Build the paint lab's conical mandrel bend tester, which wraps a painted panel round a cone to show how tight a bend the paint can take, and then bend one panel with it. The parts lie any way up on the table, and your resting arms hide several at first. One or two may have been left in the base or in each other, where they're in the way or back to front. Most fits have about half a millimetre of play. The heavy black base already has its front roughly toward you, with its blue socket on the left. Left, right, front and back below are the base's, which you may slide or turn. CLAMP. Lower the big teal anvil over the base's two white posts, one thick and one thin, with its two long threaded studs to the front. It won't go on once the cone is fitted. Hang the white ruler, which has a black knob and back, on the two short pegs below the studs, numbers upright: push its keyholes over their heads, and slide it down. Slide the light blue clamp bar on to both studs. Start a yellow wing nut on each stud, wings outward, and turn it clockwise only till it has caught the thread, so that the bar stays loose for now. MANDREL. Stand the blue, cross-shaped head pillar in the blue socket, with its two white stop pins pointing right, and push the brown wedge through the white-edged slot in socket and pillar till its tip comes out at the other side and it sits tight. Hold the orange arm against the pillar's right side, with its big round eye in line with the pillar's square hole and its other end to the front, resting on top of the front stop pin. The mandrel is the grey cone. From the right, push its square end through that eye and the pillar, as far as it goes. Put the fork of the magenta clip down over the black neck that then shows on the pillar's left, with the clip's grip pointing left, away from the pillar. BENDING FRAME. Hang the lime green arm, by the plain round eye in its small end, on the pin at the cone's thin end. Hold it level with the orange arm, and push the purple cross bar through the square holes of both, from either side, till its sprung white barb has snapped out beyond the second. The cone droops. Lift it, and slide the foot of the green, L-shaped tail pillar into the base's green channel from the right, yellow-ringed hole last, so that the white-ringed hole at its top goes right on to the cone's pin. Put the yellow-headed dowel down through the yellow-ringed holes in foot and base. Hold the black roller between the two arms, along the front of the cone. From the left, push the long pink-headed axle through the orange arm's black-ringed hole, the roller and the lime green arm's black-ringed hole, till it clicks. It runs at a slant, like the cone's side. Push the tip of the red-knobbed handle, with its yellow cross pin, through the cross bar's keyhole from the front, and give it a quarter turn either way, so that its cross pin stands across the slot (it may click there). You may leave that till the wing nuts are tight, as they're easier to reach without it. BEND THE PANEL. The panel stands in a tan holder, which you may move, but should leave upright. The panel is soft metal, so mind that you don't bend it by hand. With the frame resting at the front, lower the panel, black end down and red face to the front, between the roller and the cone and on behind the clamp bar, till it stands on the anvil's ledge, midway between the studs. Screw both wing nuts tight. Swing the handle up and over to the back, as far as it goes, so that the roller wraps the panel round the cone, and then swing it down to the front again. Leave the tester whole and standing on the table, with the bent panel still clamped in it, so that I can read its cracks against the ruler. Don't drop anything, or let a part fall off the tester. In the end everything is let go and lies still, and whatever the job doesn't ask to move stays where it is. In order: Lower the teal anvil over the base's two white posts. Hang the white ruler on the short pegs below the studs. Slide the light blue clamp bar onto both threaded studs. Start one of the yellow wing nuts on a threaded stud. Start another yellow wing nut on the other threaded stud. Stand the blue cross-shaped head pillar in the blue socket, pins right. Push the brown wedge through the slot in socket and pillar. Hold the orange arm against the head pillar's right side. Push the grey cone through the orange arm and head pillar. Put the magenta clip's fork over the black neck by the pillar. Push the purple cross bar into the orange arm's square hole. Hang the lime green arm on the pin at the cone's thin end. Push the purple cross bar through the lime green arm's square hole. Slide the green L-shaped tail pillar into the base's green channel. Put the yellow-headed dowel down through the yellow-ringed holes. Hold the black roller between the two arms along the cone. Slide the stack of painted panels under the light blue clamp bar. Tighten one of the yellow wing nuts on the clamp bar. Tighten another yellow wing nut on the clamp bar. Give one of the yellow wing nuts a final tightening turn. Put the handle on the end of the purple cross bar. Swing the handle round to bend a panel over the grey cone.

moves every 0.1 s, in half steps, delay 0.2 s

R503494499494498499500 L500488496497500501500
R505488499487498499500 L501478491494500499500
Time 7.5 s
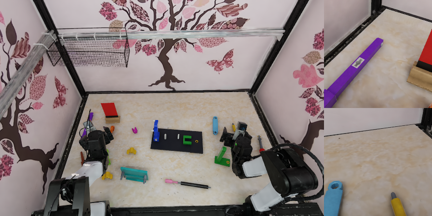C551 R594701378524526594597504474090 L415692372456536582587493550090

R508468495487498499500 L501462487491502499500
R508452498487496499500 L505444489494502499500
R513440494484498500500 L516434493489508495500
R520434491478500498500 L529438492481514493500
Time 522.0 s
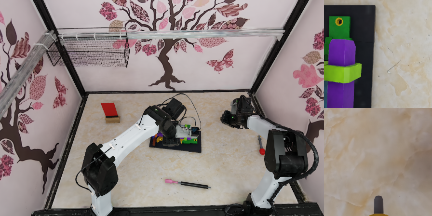C551 R584706398480583553589538475014 L519681352536592515495518402026

R437508469447514526490 L529502511549480509500
R439506463445516525490 L529496513550480507500
R441502459444516522490 L527494517550478507500
R442500453443516521490 L527494521551478505500
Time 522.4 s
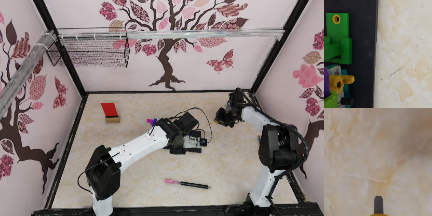C551 R574705396471590534582541460014 L524688348525592530494532405026

R444498450440518517490 L528494527551478505500
R444496445440518515490 L529498529551478505500
R447496442441520513490 L529504529551478505500
R446494439439520512490 L528506531551478508500
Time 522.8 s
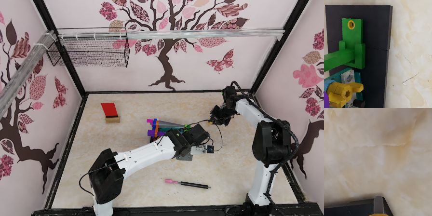C551 R566702392466593515574537444014 L529689347519586547495549413026

R449500438440520510490 L525506532551480508500
R450504439441520508490 L524506533552480506500
R454514437441518504490 L522514537549482504500
R456520438443516501490 L521522539546482505500
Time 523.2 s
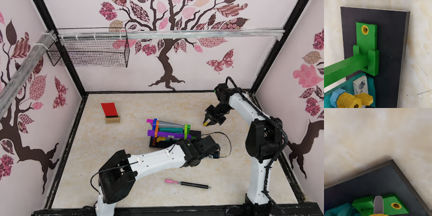C551 R557699387462592497567526431014 L534693348511577563494564423026

R460526443449514499490 L519530542545482504500
R464528448453512500490 L519530546543482503500
R477522460465508500490 L513510536534486498500
R484520472472506499490 L510504530532488498500
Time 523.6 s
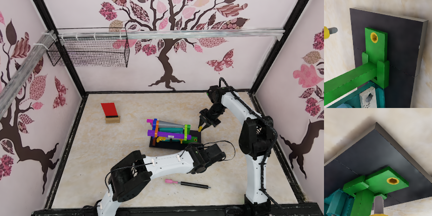C551 R551700381461590481563511423014 L538699352505568574493574433026

R489518479478504501490 L509498524527490498500
R490518482481502500490 L507504523526490500500
R490518482483500501490 L507508519523492500500
R492522483486500501490 L507502516522492499500
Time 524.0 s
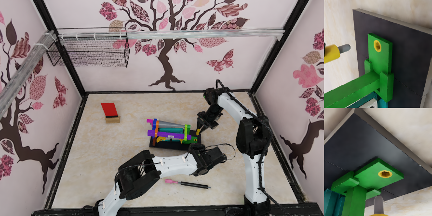C551 R548702377461588473560502420014 L540705356500560580493580440026

R493524484486500501490 L506494513521492496500
R496528488486500501490 L506494513521492496500
R497534486487500502490 L506494513520492498500
R497538486487500502490 L504496512520494498500
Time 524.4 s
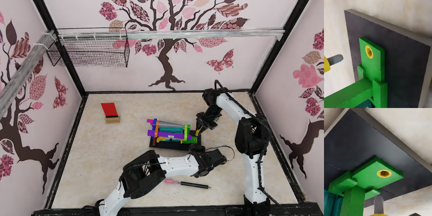C551 R547702377462588471560500420014 L540709358498558581492581442026

R497534486487500502490 L505492510518494497500
R497526489489500503490 L506482509518494494500
R496524491489498503490 L503480507516494496500
R496524488487498502490 L501480505516494496500
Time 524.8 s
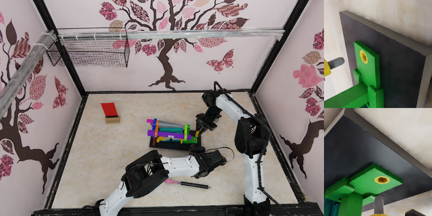C551 R547705376462588471560499420014 L540712358497556583491582444026

R496524488487500502490 L501480505515494495500
R497522489487500502490 L501482505515494495500
R497514489490500501490 L501484503514494497500
R499506490495498501490 L499490502508496498500
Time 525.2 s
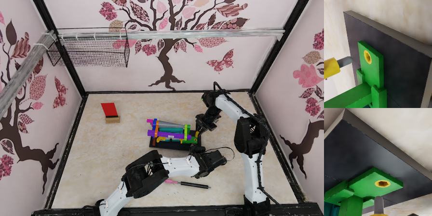C551 R547706376462587469560498420014 L541711359496554584492583446026

R500500493 L497496501505496499500
R500498493 L496500502
R501498494 L496502502
R500500496 L497504501
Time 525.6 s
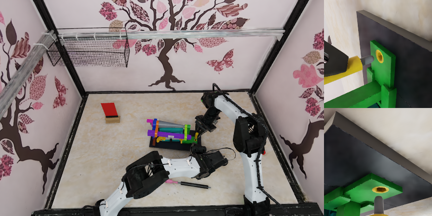C551 R546708376461586467560496420014 L541709359496550586493586450026

L498504499
L498504499
L498504499
hold
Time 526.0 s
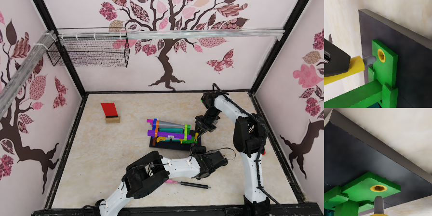C551 R546708375461586466560496420014 L541709359495550587494587450026

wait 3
R501504503
R502508504
R502508504
R501506505
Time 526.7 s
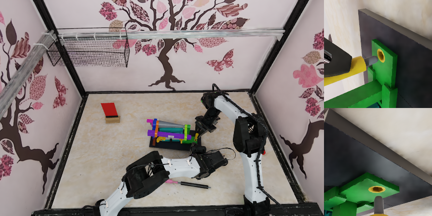C551 R546708375461586466561496421014 L541709359495550587494587450026

R500506507
R500504507
R500504507
R500504507
R500504507
R501504505
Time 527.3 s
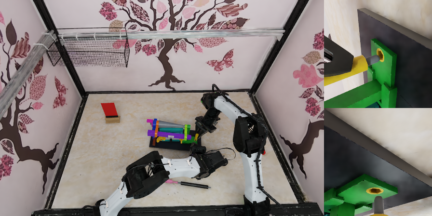C551 R547708374461586465561495421014 L541709359495550587494586450026

R502504504
R501504503
hold
hold
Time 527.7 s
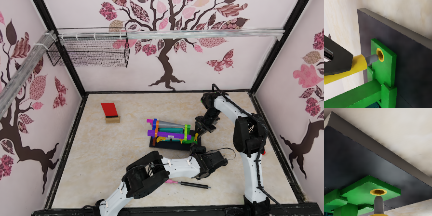C551 R546708375461586466561497421014 L541709359495550587494586450026

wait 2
R502506501
R502508504502502501490
R503510502500502500490
R503510499
hold
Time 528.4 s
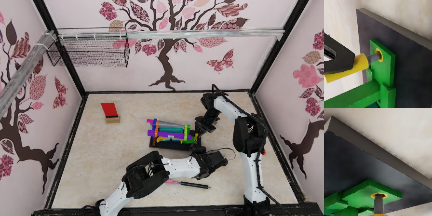C551 R546710375461586466561496421014 L541710359495550586494586450026

hold
hold
hold
R500504500
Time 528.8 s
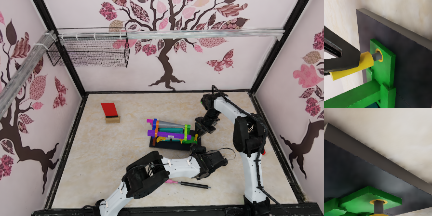C551 R547711375461586466561496421014 L541710359495550586494586450026

R500510500
R501514503
R501514503
R500514500
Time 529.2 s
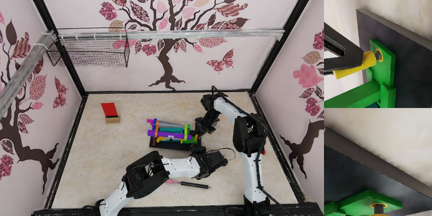C551 R547712375461586467561497421014 L541710359495550586494586450026

R500516500
R500512500
R500508500
R500504500
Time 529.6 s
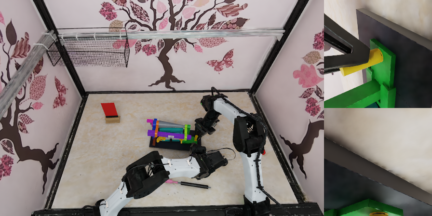C551 R547713375461586467561497421014 L541710359495550586494586450026

R500504500
R500506500
R500504500
R500504500
R500504500
R500504500
R500504500
R500504500
R500504500
R500504500
R500502500
R500500500
R500500500500500500514
R500500500500500500511
R500500500500500500509
R500492500
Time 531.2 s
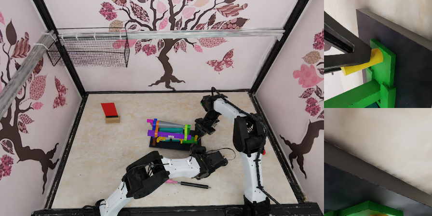C551 R547714375461586467561497420020 L541710359495550586494586450026

R501484503
R501484503
R501484503
R501484503
R499484502
R501486503
R501486503
R501486503
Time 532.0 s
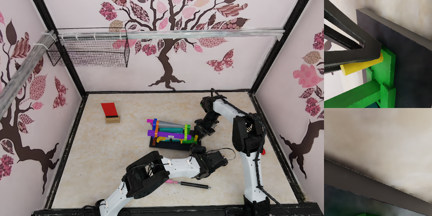C551 R547715375461585466561496421025 L541710359495550586494586450026

R499488502
R499490502
R501492503
R499496502
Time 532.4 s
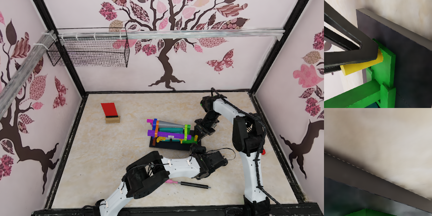C551 R547715375461585466561496421025 L541710359495550586494586450026

hold
hold
hold
R509486501498498499500 L478500486490492489500
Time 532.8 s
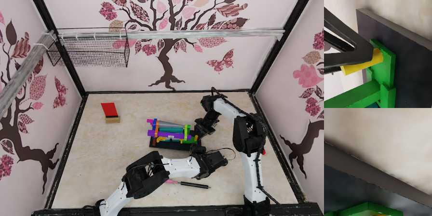C551 R547714375461586467561497420025 L541710359495550586494586450026

R515472502498494499500 L456502473481484477500
R522458506500492500500 L432496461475476468521
R525456506501490498500 L426472457475472461521
R521474496498490499500 L451454473483474462511
R519488493500488500528 L449454471484474465500
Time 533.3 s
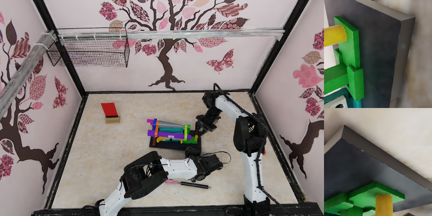C551 R548709377460586468561499421025 L535715355492557582497582443035

R518498490502484501528 L439468465481472470500
R515498495504484500515 L429478459478474475500
R514490492511478502500 L426474457476472474500
R512484491517474503500 L426470457474470470500
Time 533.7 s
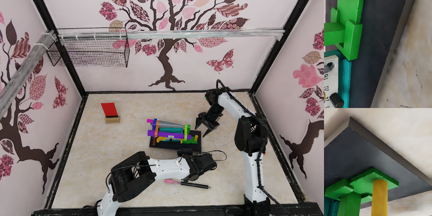C551 R550704378460586468564501423052 L525711349491567574517574435046

R510484492514476504500 L443472467480474476500
R509486482516472505500 L449474471478474475500
R509494477516468505500 L451480473474474473500
R509494470518464504500 L445480471471470471500
